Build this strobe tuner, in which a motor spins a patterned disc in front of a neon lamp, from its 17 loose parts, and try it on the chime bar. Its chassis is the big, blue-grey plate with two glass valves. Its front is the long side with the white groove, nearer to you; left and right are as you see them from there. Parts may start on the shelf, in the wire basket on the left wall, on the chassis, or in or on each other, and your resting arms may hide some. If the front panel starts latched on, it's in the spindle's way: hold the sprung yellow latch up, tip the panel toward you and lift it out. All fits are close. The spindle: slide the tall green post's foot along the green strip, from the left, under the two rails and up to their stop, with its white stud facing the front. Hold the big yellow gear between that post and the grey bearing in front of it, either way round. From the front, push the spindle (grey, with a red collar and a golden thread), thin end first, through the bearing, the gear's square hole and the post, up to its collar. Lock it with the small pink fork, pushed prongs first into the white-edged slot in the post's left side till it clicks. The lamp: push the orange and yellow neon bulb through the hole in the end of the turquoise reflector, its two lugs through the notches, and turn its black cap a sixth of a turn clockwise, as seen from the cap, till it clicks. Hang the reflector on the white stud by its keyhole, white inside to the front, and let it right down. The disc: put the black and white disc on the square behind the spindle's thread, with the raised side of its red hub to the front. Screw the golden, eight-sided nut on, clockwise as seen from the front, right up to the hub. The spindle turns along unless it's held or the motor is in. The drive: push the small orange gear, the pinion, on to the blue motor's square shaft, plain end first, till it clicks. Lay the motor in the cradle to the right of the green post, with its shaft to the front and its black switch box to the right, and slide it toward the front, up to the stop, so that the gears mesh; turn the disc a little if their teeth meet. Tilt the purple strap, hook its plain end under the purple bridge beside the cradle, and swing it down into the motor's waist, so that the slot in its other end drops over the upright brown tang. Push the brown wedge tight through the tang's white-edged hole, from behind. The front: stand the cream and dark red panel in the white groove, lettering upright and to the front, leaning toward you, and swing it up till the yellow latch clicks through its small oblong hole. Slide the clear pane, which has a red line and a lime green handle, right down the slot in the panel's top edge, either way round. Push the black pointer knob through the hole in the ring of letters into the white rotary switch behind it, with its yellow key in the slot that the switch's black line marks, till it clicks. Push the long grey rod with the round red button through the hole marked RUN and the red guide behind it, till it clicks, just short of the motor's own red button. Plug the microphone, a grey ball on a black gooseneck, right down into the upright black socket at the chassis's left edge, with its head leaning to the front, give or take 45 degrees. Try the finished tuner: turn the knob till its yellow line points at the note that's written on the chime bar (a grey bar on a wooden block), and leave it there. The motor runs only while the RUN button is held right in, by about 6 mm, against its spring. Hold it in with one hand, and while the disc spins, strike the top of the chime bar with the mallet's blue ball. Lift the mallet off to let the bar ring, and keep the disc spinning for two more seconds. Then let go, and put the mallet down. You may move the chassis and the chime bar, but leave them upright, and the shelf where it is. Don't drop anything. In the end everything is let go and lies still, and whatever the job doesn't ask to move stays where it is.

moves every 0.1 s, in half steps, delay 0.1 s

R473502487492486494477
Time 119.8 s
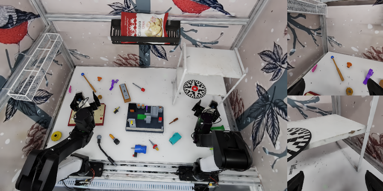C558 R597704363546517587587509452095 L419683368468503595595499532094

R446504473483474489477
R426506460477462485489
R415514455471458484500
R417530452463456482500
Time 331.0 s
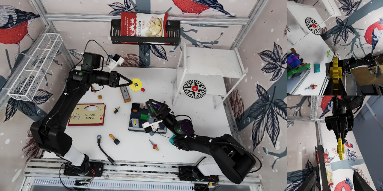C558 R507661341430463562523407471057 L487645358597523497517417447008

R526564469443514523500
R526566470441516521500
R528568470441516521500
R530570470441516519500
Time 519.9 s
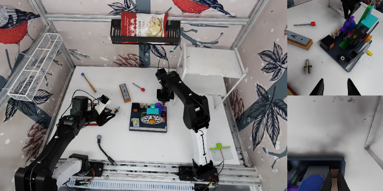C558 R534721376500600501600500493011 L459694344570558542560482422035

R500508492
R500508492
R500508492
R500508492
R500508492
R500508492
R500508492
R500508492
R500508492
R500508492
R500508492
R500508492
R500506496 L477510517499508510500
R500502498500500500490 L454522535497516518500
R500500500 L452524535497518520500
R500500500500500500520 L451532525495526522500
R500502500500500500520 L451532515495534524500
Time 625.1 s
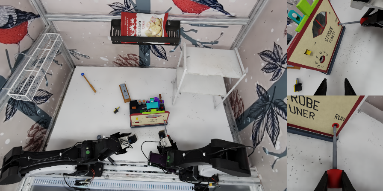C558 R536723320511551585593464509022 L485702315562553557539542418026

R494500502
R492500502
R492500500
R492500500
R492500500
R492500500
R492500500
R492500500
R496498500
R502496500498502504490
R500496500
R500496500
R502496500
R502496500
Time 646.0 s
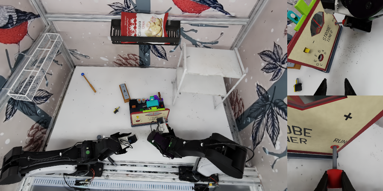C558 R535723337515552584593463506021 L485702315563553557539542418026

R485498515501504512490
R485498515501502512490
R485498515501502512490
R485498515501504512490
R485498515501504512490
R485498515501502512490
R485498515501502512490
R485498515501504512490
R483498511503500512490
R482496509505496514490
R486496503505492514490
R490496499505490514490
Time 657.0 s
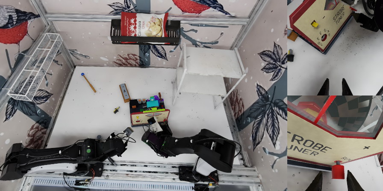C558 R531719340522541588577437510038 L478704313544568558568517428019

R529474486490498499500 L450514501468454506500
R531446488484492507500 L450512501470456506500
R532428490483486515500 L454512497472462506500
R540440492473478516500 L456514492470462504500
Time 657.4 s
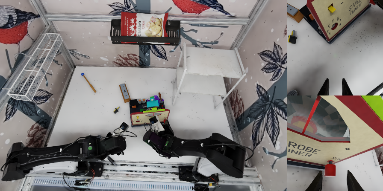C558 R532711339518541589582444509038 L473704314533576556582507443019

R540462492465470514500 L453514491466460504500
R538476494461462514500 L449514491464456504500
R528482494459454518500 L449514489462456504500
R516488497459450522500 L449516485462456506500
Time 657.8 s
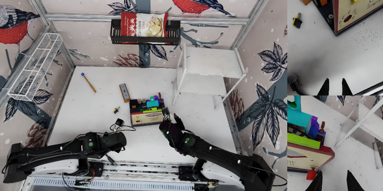C558 R543696343504549587590461518038 L468705314523584549593497462019

R506488498459446528500 L449516483460456506500
R496492496462442534500 L449516481460458506500
R492494494464438538500 L449514481460456504500
R486496493466436544500 L449516477458458504500
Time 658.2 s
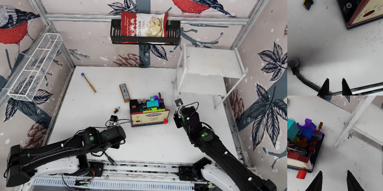C558 R553692348487559579592478531038 L463706314514591539598491485019

R480494493468436546500 L451516475458458506500
R475498491471436550500 L450516473458458506500
R473496489473436554500 L452516471456460504500
R477508487475440557500 L452516471456458504500
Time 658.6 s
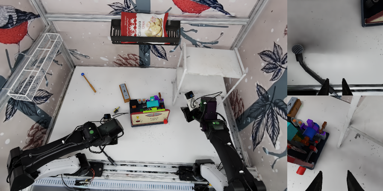C558 R559693353464565567588500547038 L458708314508596526599489508019

R479516485477442559500 L454516468456460504500
R469510476485452549500 L458518466456460504500
R460494468492462536500 L458518464456460502500
R454476466499472526500 L458518462454460503500
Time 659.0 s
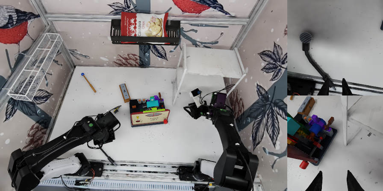C558 R562698354444564553578520559038 L453710313506599511594491532019

R460472472501478522500 L458518460454460503500
R467478474497484520500 L460522456452460503500
R470480474497486520500 L459524454452460503500
R473482477497488518500 L459528450450460503500
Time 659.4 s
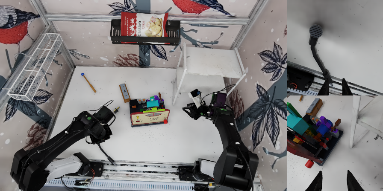C558 R560697354440561551575521563038 L449712313508600500586493550019

R479486481497490514500 L461530446450462503500
R483488487499494510500 L469522446458472504500
R492490492498496506500 L477520447464482504500
R496496496 L483518449470486504500
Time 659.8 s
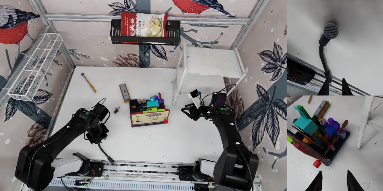C558 R557695351434558548571526566038 L445716312511599488576500565019

L481522449470486504500
L483522453472488504500
R502504502 L486520457474488503500
R502504502 L486520459474488503500
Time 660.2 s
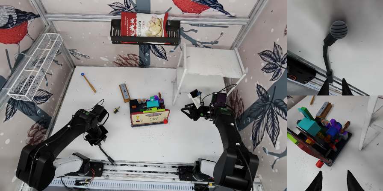C558 R556694351433558547570527566038 L444719310512598483573504569019

R502504502 L486516461476490503500
R502504502 L488510463478492503500
R502504502 L490504462480494503500
R502504502 L490502462480494505500
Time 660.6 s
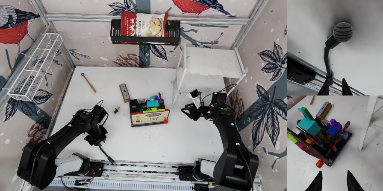C558 R556694351433558547570527566038 L443721310513597481571504570019

R502504502 L490502461480494505500
L488502461480496505500
L488502463480496505500
L490500468484498505500
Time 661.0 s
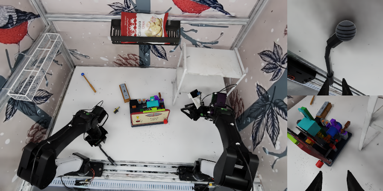C558 R556694351433558547570527566038 L443721308512597478570508571019

L493498478488498503500
L495498488494500502500
L498500494
hold
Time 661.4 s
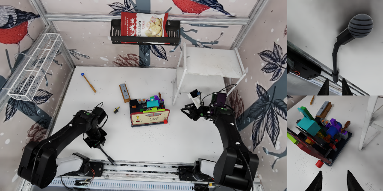C558 R556694351433558547570527566038 L442721305511596473569512571019

hold
hold
L500528494507500490500
L499550488513500481500
L500548492515500481500
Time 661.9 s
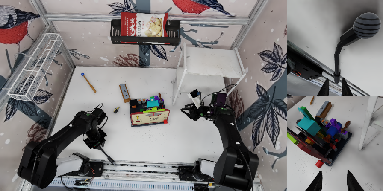C558 R556694351433558547570527566038 L441723303512595472568513572019

L513530513519504483500
L520520527519506487500
L519520523516506491500
L517522517512504493500
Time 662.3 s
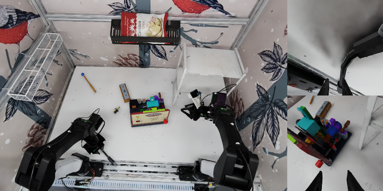C558 R557695351433558547570527566038 L441729300517595475568507573019

L515520515510504493500
L513520515510502493500
L513514515510502495500
L509514514508502498500
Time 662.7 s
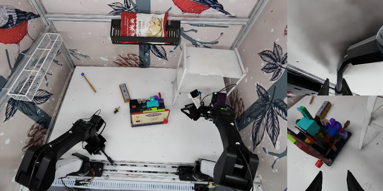C558 R557695351434558547570527566038 L442732301518595476569505572019

L509514514508502498500
L507514514508502498500
L507514514508502498500
L507512514508502496500
L507512514508502496482
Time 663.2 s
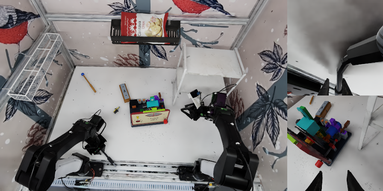C558 R557695351434558547570527566038 L442732300518595476569505572019

L507512514508502498482
L502512506504502500495
L500514506
L500514506
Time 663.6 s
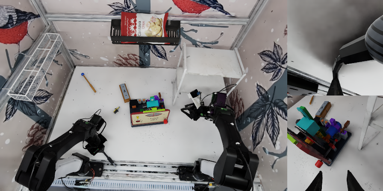C558 R557695351434558547570527566038 L443731301520595477569503573000

L500514506
L498492506
L498470506
L498470506
L501474510506502500500
L501486512506502500500
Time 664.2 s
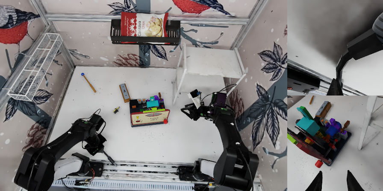C558 R557695351434558547570527566038 L443729301520595476569504573000

L501492512506502502500
L503492514508502500500
L503492516508502500500
L503492514508502500500
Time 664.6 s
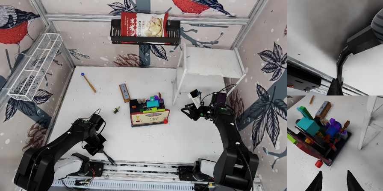C558 R557695351434558547570527566038 L443728301520595476569504573000

L503494512506502500500
L500498506
hold
hold
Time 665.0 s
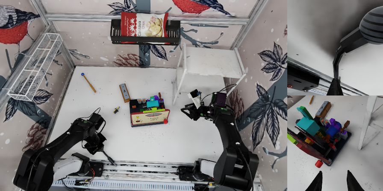C558 R557695351434558547570527566038 L443728302519596478569502572000

hold
L494476508
L487452517
L485454517500500500518
L484472507498502500518
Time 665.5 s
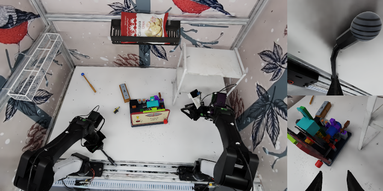C558 R557695351434558547570527566038 L442722306521596482568499573005

L487494489494504502513
L491500488494504502500
L494500492
L496500496
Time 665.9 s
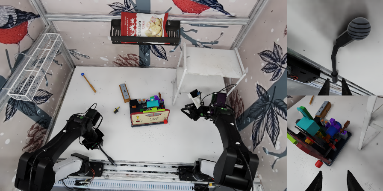C558 R557695351434558547570527566038 L441721305520596480569501572018

L498500496
hold
hold
hold
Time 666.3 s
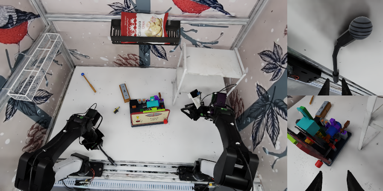C558 R557695351434558547570527566038 L441721305519596479570501572018

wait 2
L506526494
L509550487
L509552485
L510544491
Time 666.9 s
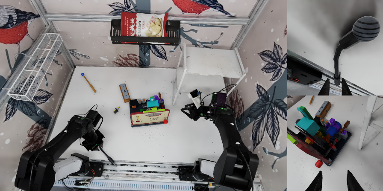C558 R557695351434558547570527566038 L441725303518596478570503571018

L512530503506496496500
L512530503504496496500
L512532497
L512530495
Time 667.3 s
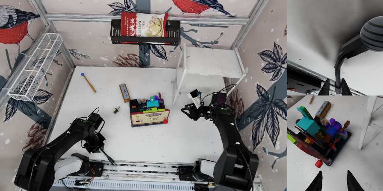C558 R557695351434558547570527566038 L441729302518596479571502571018

L512528495
L512520497
L510516497
L510512497
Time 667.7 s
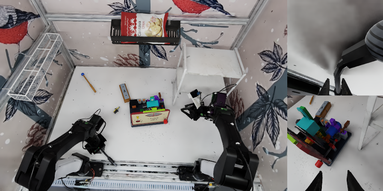C558 R557695351434558547570527566038 L442732302518596479571502571018

L508510496
L508510494
L508508492
L506506494498496498483
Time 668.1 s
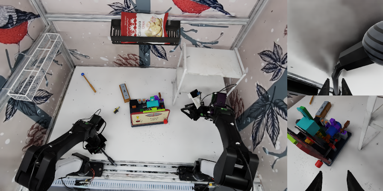C558 R557695351434558547570527566038 L442733302519596479570501571018

L504504498500496498483
L502502500500498500493
L502502500500500500493
L500502500500500500493
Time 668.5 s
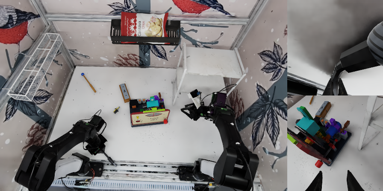C558 R557695351434558547570527566038 L443733302520596479569502572009

L500480500
L500458498
L500458498
L500466500
L498482496
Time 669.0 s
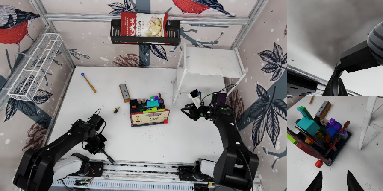C558 R557695351434558547570527566038 L443730302520596481569500573009

L498488494
L500488498
L500488500
L500490502
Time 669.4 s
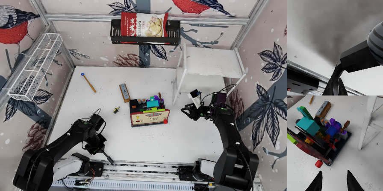C558 R557695351434558547570527566038 L443729301520596479569502573009

L500492502
hold
hold
hold
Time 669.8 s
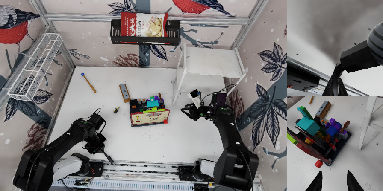C558 R557695351434558547570527566038 L443728301520596479569502573009

hold
hold
L501474510506502498492
L501446518508504498492
L506414540518512495492
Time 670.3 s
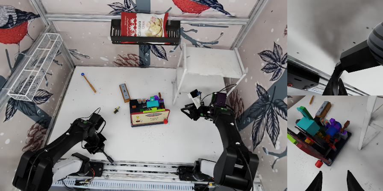C558 R557695351434558547570527566038 L444724303521596481569499572009

L505400552522520495492
L509406558528526496492
L511420557532532498492
L515440557534534498492
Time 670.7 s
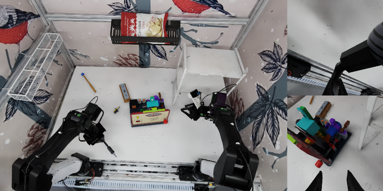C558 R557695351434558547570527566038 L447707314525597495575484565009

L517450561536536498492
L520460565538536498492
L522462569542536498492
L526466571546538497492
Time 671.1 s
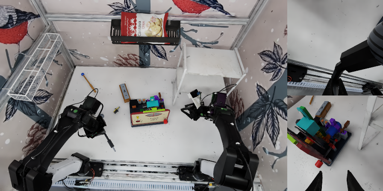C558 R557695351434558547570527566038 L449699321527596505583474549009

L530468576548538495492
L532470578552538493492
L532468580554536493492
L534468580556538491492
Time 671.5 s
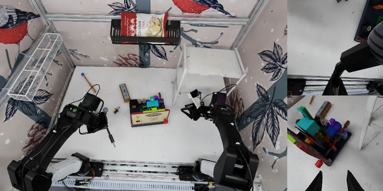C558 R557695351434558547570527566038 L453696328532593517589464529009

L536468580558538491492
L538468578558538491492
L540472572557538489492
L540474568557538489492
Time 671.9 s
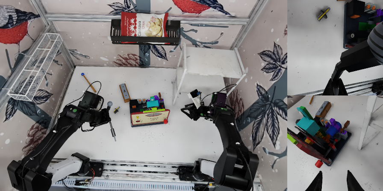C558 R557695351434558547570527566038 L456693335538588529591458507009

L542474566559540489492
L542470566561540487492
L544466566561540487492
L544464566563538486492
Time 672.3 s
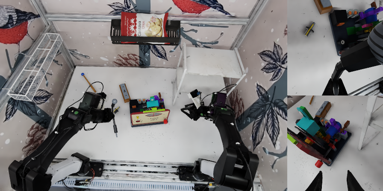C558 R557695351434558547570527566038 L461694340547580537588456483009

L544460564565540484492
L543462562565540484492
L543460560565540484492
L547458555567540484492
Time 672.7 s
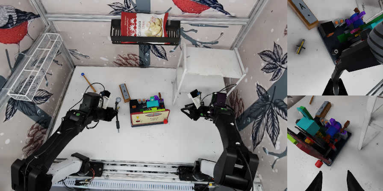C558 R557695351434558547570527566038 L465693345558570542581457460009

L547460553567540486492
L547462549567540486492
L547460547567540486492
L544460544567540484492
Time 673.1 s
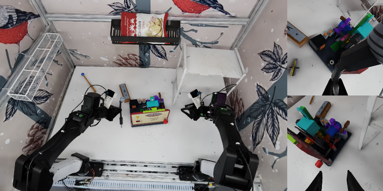C558 R557695351434558547570527566038 L470693349569558544570463439009

L544458540569540484492
L548460531569540484492
L553462523571540484492
L555462517569538484492
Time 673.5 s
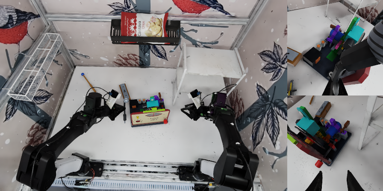C558 R557695351434558547570527566038 L476694352578547541557474422009

L551462511565534484492
L546460507559530485492
L533458508549522485492
L525464509541516488492
